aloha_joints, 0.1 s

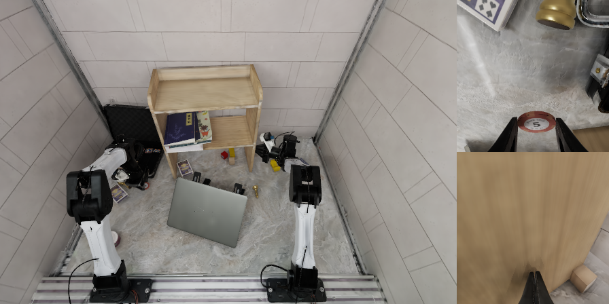R joints -5 146 104 21 -69 -18, 598 -199 98, 41 90 -15, 91 -42 -3, 0. L joints 5 121 95 -62 5 -81, 409 319 60, 1 -9 -100, 100 -9 2, 37. Camera -120 -64 909, 65 -1 -76, 0 -100 0
[0.095, 2.119, 1.663, -1.090, 0.096, -1.415, 0.41, -0.079, 2.556, 1.815, 0.375, -1.203, -0.316, 0.00]

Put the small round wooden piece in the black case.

[0.127, 2.089, 1.713, -1.001, 0.124, -1.363, 0.35, -0.066, 2.544, 1.785, 0.417, -1.194, -0.295, 0.00]
